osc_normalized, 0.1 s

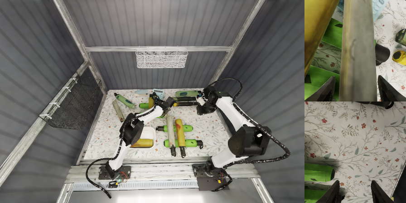R 350 -322 154, 20 -6 -98, 17 -98 10, 48. L 444 -33 77, 61 -1 -79, 33 -90 27, 62. Camera -53 57 795, 63 -1 -77, -2 -100 -1

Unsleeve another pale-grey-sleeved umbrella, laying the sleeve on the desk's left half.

[0.000, 0.000, 0.000, 0.000, 0.000, 0.000, -0.08, 0.000, 0.000, 0.000, 0.000, 0.004, -0.002, -0.19]
